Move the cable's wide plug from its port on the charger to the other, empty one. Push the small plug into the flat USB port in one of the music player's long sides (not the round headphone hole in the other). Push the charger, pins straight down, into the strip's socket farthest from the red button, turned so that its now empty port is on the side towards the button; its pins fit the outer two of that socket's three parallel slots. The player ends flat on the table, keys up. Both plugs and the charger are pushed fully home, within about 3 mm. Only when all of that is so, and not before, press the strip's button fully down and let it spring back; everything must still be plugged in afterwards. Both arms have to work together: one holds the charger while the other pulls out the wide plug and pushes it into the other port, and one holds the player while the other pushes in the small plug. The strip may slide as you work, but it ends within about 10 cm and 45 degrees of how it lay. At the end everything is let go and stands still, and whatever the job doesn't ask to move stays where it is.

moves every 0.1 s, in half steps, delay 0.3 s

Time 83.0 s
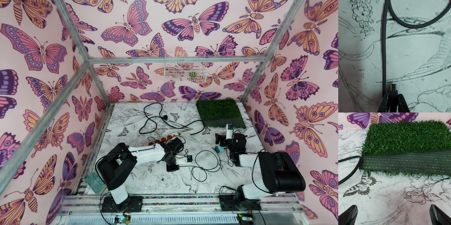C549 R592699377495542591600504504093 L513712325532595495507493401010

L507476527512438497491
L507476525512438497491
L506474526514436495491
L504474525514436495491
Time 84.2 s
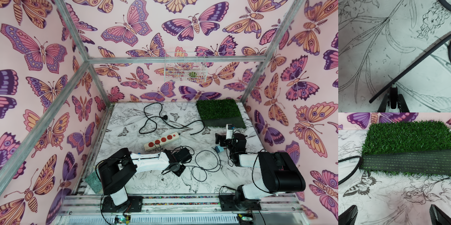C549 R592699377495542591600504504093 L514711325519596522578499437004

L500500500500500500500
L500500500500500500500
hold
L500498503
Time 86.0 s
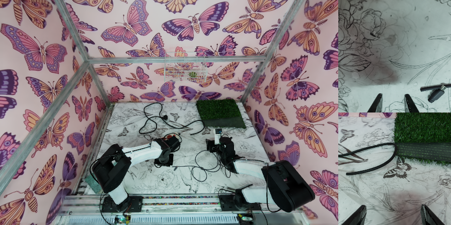C549 R570699366486549586599503515067 L494709331506600506599494492028

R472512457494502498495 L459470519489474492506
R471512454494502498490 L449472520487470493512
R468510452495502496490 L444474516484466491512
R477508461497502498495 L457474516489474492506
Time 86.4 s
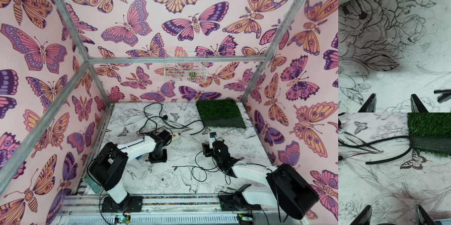C549 R561700359482552583598502520055 L486708333509600497599492509041

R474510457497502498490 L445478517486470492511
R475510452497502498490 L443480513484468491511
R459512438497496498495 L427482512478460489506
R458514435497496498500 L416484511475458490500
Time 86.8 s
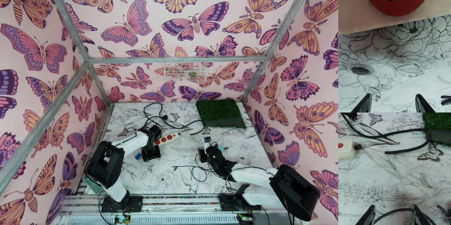C549 R554701352479554581597502524044 L477708335513599490596490527055

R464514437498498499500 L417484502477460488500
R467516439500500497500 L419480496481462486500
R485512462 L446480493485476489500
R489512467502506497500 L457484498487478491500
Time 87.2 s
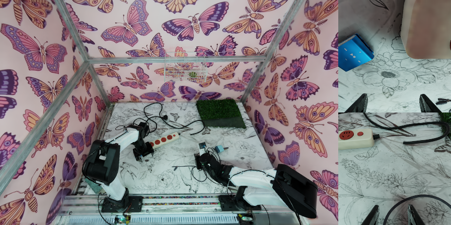C549 R545703342473556578595502531036 L466707337522596483586489550063

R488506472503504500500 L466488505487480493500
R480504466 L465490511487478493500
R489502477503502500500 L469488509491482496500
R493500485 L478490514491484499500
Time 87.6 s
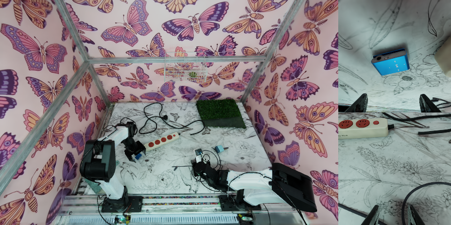C549 R540705334471557577594501535036 L457706337531593480575489565063

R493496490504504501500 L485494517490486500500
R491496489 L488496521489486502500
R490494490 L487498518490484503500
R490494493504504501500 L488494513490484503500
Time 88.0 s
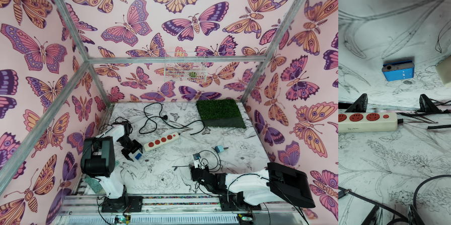C549 R537707329468557576593501537036 L453706340535592480569490572063

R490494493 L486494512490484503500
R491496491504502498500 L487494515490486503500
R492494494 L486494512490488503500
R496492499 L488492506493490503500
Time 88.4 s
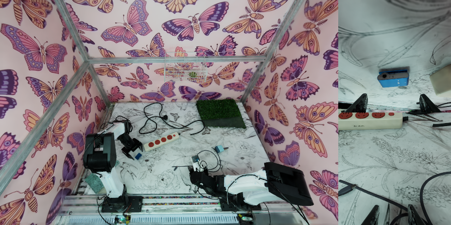C549 R536707326467557576592502539036 L452708343536591478564493576063

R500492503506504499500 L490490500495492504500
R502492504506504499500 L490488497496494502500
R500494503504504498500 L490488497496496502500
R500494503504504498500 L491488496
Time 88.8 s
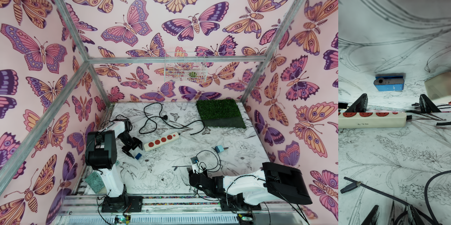C549 R534708325466557575592502540036 L452709345536591478561495579063

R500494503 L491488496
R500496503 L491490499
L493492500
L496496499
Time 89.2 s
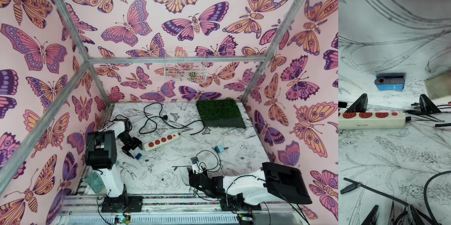C549 R534707325467556576592501539036 L451708345536590477560496580063

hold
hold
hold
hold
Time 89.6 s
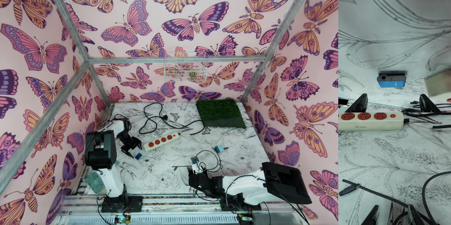C549 R535707325469555577593500538036 L451707345536590477559497580063

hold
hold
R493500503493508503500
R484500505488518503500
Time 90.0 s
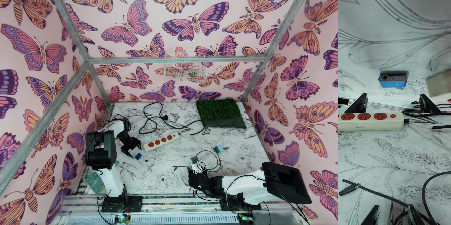C549 R534707325469556577593500538036 L450707345536590476560497580063

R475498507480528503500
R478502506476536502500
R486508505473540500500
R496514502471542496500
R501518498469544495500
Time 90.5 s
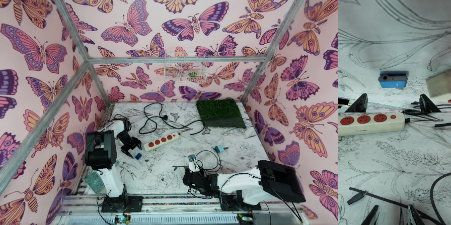C549 R529705326473559576595505530036 L450707345536590476560497580063

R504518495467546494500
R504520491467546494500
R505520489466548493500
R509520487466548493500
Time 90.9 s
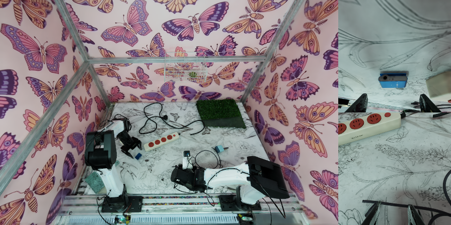C549 R522704327486567573599510510036 L450707345536590476560497580063

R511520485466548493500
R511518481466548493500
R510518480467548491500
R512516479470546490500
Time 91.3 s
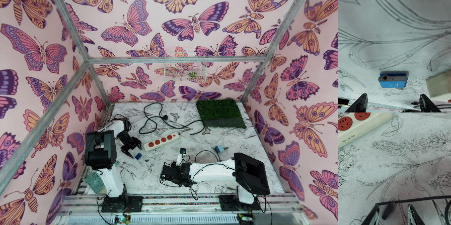C549 R516704326499576565598512487036 L450707345536590476560497580063

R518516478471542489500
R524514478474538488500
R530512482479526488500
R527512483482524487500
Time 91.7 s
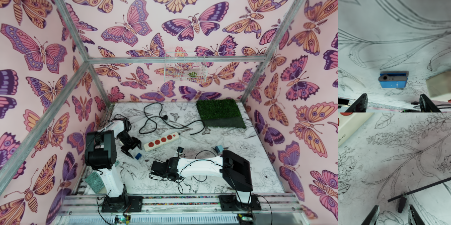C549 R510704325510583555593512465036 L450707345536590476560497580063

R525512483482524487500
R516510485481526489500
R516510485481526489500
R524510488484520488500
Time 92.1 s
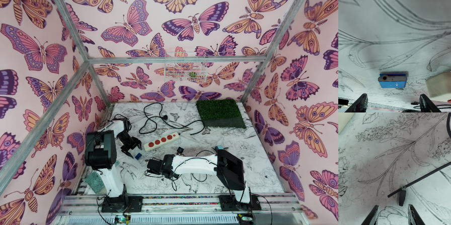C549 R509704323516587547588509453036 L450707345536591477560497580063

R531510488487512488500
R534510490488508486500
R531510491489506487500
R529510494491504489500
